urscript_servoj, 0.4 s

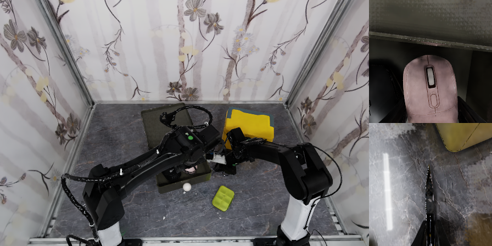R joints 20 109 62 -28 -27 -60, 320 -103 14, 4 50 -87, 100 -10 -1, 11. L joints -53 102 96 -73 -18 -75, 268 41 187, 37 5 -93, 38 -92 10, 59. Camera -119 61 886, 63 -1 -78, -1 -100 1
servoj([0.3497, 1.9051, 1.0792, -0.4922, -0.4658, -1.0533]) # right
rq_move(224) # right
servoj([-0.9263, 1.7767, 1.6751, -1.2684, -0.3067, -1.3160]) # left
rq_move(96) # left

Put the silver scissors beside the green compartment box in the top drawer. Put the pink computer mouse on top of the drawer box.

servoj([0.3523, 1.8422, 1.1364, -0.6265, -0.4323, -1.0562]) # right
rq_move(255) # right
servoj([-0.9204, 1.7949, 1.9699, -1.4945, -0.3013, -1.3065]) # left
rq_move(134) # left
